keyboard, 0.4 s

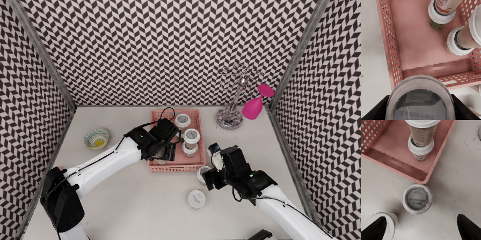R 136 735 365, -30 78 55, 87 0 48, 93. L -72 715 438, 7 88 47, 99 0 -13, 71. Camera 884, 1 76 65, 100 -1 0

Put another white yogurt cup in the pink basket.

R> d1 f14 s2 x1 L> d9 f4 w10 q1 x3
